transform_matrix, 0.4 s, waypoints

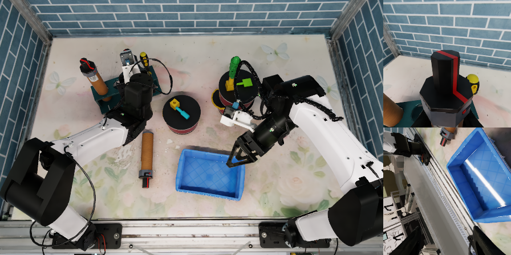R 181 -119 195, -41 63 -66, 45 -49 -75, 63. L 474 172 169, 93 26 -28, 27 -96 -1, 37. Camera 10 -12 845, 37 1 -93, 0 -100 -1
right matrix: 0.789 0.455 -0.414 0.181 0.609 -0.486 0.627 -0.119 0.084 -0.746 -0.660 0.195; gripper: 0.063
left matrix: 0.268 0.267 0.926 0.474 0.064 -0.964 0.259 0.172 0.961 -0.010 -0.276 0.169; gripper: 0.037

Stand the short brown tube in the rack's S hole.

right matrix: 0.792 0.428 -0.435 0.176 0.609 -0.493 0.622 -0.121 0.052 -0.758 -0.651 0.197
left matrix: 0.292 0.324 0.900 0.477 0.107 -0.946 0.306 0.181 0.950 0.006 -0.311 0.161; gripper: 0.026
